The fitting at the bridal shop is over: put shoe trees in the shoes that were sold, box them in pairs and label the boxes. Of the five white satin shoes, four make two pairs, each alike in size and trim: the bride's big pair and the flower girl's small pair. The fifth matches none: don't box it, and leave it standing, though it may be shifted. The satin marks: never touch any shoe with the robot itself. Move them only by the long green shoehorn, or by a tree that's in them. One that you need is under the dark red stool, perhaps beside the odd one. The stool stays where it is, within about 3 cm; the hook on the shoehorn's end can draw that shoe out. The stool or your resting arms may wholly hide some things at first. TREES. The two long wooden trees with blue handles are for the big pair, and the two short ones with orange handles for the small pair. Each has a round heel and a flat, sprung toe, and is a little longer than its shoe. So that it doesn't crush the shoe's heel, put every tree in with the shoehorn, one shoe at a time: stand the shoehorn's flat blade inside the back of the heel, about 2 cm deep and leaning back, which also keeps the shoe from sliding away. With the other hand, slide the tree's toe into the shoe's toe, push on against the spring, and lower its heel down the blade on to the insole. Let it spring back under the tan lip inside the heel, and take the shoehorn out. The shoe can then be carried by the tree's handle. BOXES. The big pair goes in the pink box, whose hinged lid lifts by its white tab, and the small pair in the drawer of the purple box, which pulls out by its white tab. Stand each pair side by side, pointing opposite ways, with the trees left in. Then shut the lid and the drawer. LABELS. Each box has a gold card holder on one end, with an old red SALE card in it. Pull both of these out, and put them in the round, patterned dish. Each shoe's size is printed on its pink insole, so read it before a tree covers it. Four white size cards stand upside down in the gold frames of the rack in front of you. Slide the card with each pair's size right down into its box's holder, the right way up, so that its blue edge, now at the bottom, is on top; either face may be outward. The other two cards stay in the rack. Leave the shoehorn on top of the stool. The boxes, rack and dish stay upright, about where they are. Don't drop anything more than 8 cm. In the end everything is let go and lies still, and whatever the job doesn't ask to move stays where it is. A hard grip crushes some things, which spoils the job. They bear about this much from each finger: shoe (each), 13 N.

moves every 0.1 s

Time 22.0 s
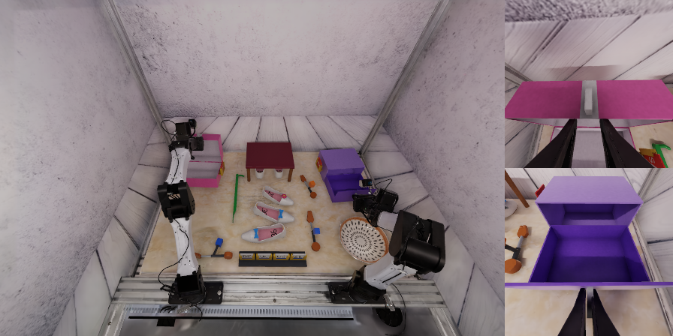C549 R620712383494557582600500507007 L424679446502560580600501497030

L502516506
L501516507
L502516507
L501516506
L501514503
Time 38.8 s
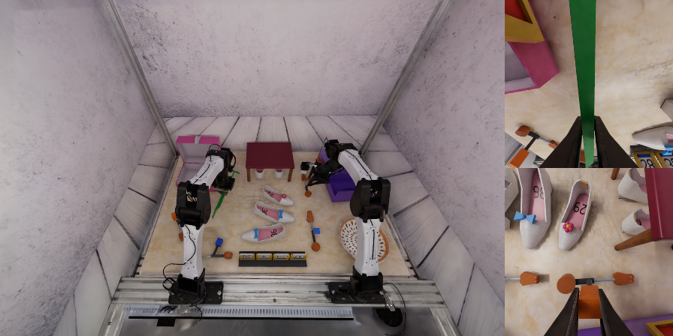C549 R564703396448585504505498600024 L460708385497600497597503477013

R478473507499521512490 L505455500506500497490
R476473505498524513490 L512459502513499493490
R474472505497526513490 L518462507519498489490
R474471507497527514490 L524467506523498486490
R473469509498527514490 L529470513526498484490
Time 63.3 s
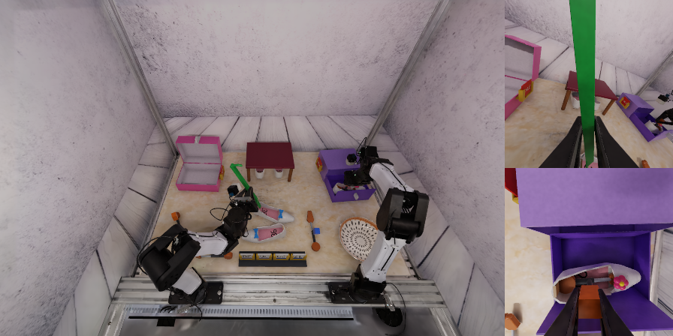C549 R613704396499593537600499504024 L493678372522500598589459480013

R501509492
R500509493
R500511492
R500512492
R500513492
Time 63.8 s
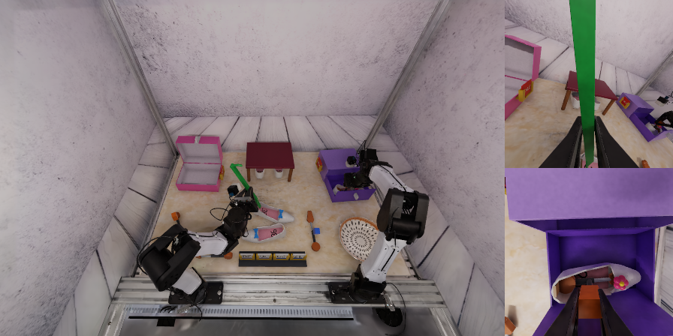C549 R613706395499593537600499504024 L493678372522500598589459480013

R500513492
R500511493
R500508493
R500505494
R500504494
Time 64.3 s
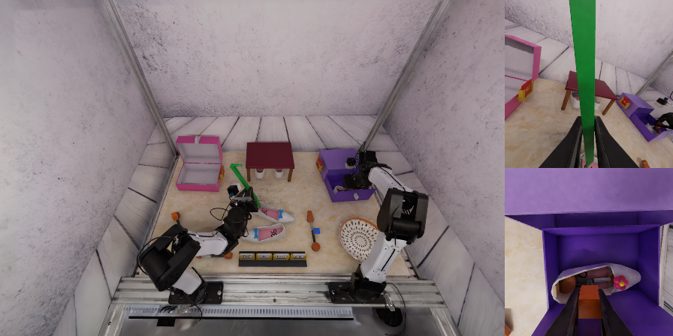C549 R613708395500593538600499504024 L493678372522500598589459480013

R500505493
R500505493
R499504493
R498504495
R498504496
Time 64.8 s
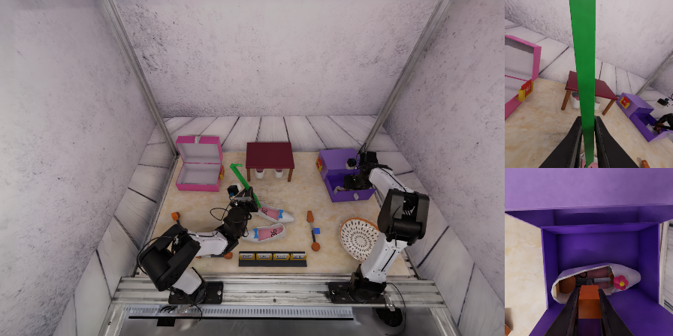C549 R613709394500593538600499503024 L493678372522500598589459480013

R499504497
R499504497
R498504497
R499503497
R499503497
R499503497
R499503497
R499503497
R499503497
R499503497
R499503498
R499503498
R499503498
R499503498
R499502498
R499502499
R500502499
R500502499499500500533
R500502499499500500533
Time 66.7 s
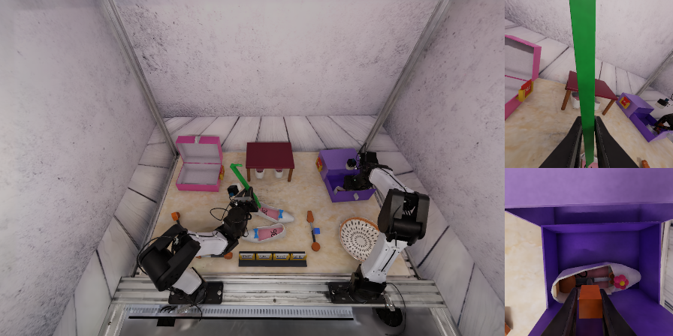C549 R613709393499593537600500504041 L493678372522500598589459480013

R500501500499500500527
R501499503
R501499503
R501499503
R502499503
R502495501
R501490499500500500500
R500483495499500500500
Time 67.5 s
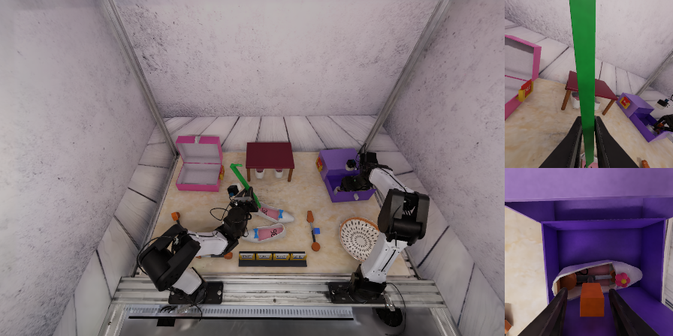C549 R613709392498594535600500505055 L493678372522500598589459480013

R499475492498500500500
R500455490
R501436490501500500500
R496434489505494498500
R492441484508488496500
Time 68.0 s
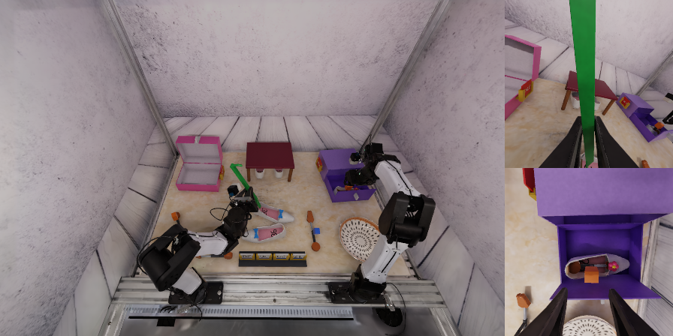C549 R613694389498594534600500507055 L493678372522500598589459480013

R483466473506481495500
R477484470505476495500
R474497468504473496500
R471498472506471496500
R470495476508470496500
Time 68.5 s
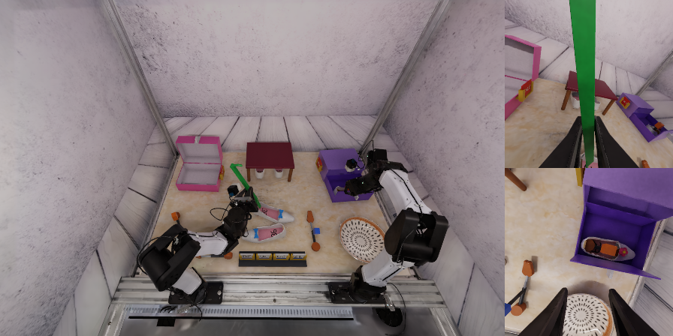C549 R606691375494594533595495532055 L493678372522500598589459480013

R470493477510470495500
R470492478510470495500
R471494477510471496500
R471494478509471496500
R471496476509471496500
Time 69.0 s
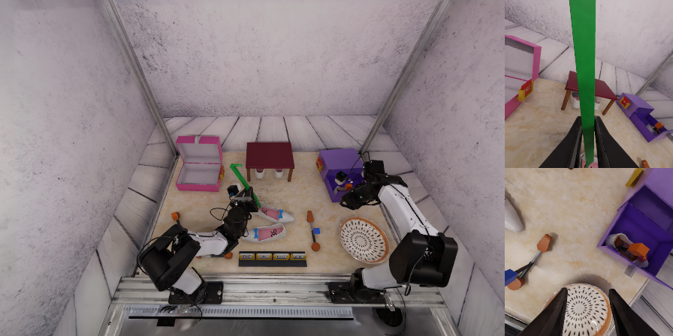C549 R598692364488593534580489559055 L493678372522500598589459480013

R470496476508471496500
R471497473508471497500
R471498472507471497500
R471499470506470496500
R470500469505470496500
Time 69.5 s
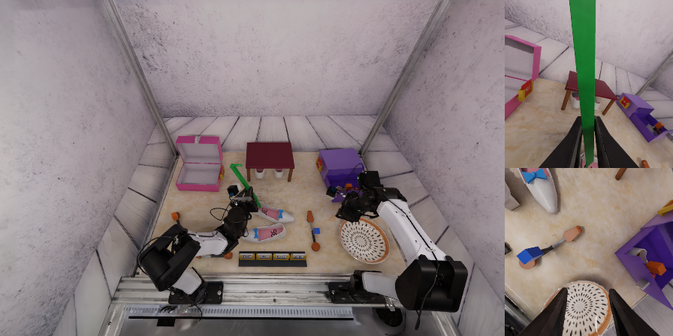C549 R587692351481592534552480583055 L493678372522500598589459480013

R471501468505471497500
R472501467505473498500
R472501467504473498500
R471501469505474498500
R472501471505475498500
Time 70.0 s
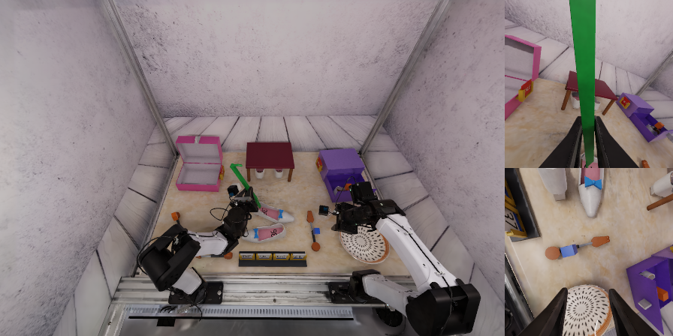C549 R577693338474592531521474594055 L493678372522500598589459480013

R480501480504483499500
R483504486503486499500
R484509490503488499500
R485510491503489499500
R489509499504493500500
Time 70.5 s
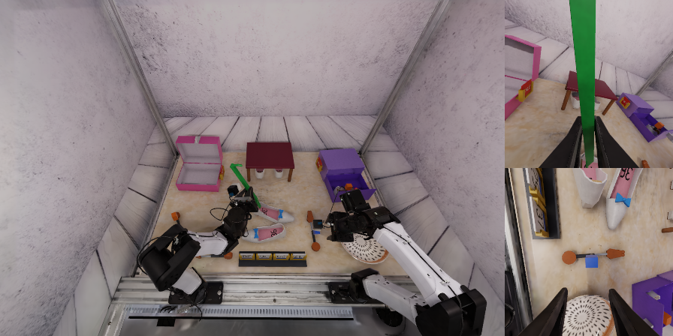C549 R571696332471592526503474597055 L493678372522500598589459480013

R492506506505497501500
R493507509505499502500
R493507509505499502500
R493506509504499502500
R493506507503499501500
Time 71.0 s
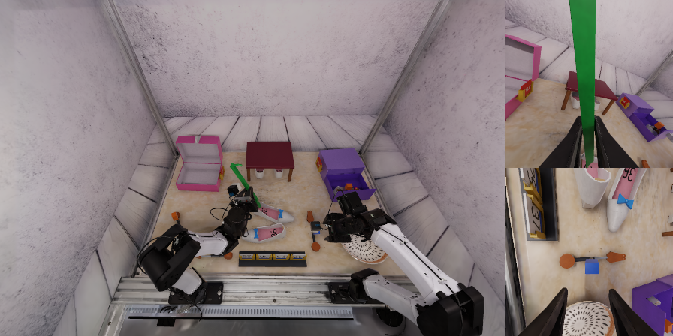C549 R570700333471592527501472596055 L493678372522500598589459480013

R494507505
R495506503
R496504503
R496501504
R497499504
